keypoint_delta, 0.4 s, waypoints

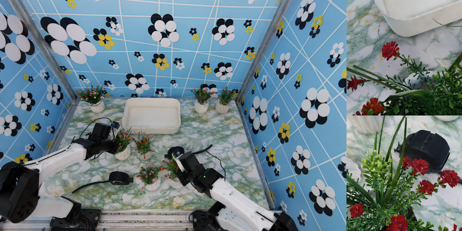R 64 791 298, -29 83 48, 81 -6 59, 13. L -284 798 438, 14 83 54, 94 5 -32, 15. Camera 873, 2 78 62, 100 -3 0

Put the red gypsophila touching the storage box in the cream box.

R493398518509489523489491505 L504394522486492515514494504
